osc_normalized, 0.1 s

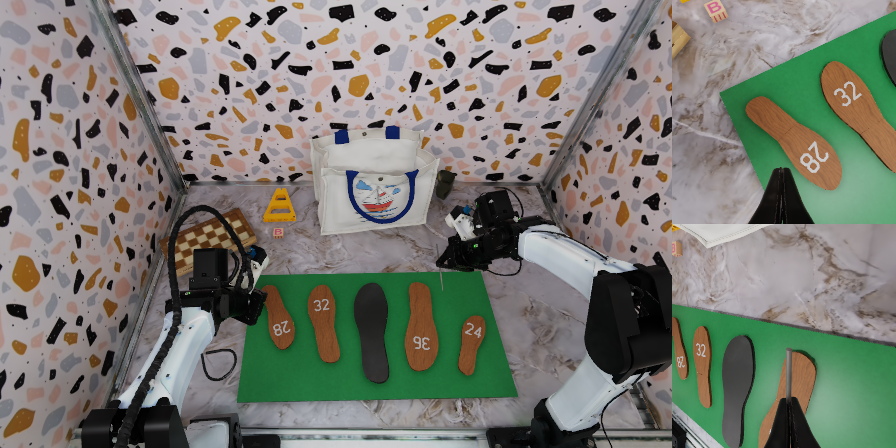R 367 -164 118, 27 50 -82, 13 -87 -48, 2. L 286 260 122, 51 -29 -81, -45 -89 3, 0. Camera -139 95 883, 64 -1 -77, -3 -100 -1

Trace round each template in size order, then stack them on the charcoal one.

[0.109, -0.135, -0.025, -0.104, 0.105, -0.214, 1.00, 0.000, 0.000, 0.000, -0.003, 0.000, 0.006, 1.00]
